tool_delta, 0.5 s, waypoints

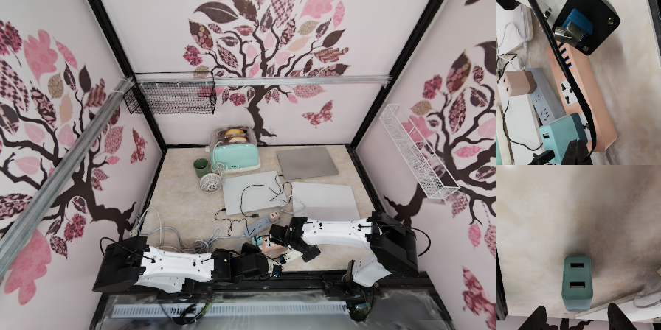R 234 825 257, 41 89 18, -40 0 92, 51. L 33 796 231, 45 72 54, -18 66 -73, 0. Camera 883, -1 77 64, 100 1 0

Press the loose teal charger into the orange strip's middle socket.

R503501531500500499499 L500500500500499499500
